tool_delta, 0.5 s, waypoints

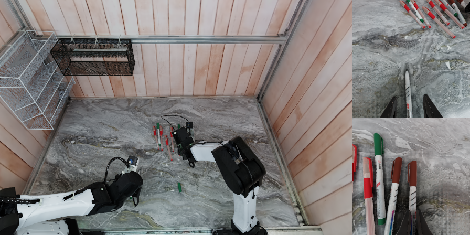R 69 858 535, 11 76 64, 99 -8 -8, 9. L -169 809 350, 15 68 72, 97 5 -25, 35. Camera 878, 0 77 64, 100 0 0

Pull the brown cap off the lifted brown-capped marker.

R519503441531508476491 L527516516481516543501
